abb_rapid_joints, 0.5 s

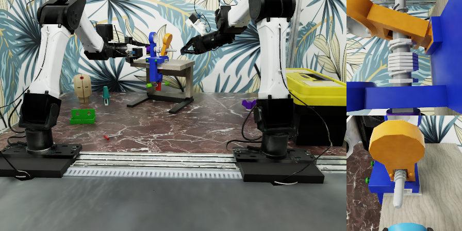R joints 12 105 83 -10 -50 -27, 458 -76 242, 37 86 -35, 92 -39 0, 32. L joints -9 120 79 41 52 90, 522 81 240, 46 -89 -1, -1 1 -100, 26. Camera -658 -73 354, 95 4 -32, 4 -100 0
T_ROB_R: MoveAbsJ [12.2,105.2,82.7,-10.5,-49.6,-27.5], vmax, fine, tool0;
T_ROB_R: g_MoveTo 31.5;
T_ROB_L: MoveAbsJ [-9.2,119.7,78.7,41.1,52.5,90.3], vmax, fine, tool0;
T_ROB_L: g_MoveTo 26.0;

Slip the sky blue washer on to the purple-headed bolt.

T_ROB_R: MoveAbsJ [12.8,105.0,82.0,-8.6,-49.4,-26.5], vmax, fine, tool0;
T_ROB_R: g_MoveTo 0.0;
T_ROB_L: MoveAbsJ [-10.4,117.9,76.7,39.8,51.5,90.9], vmax, fine, tool0;
T_ROB_L: g_MoveTo 24.1;
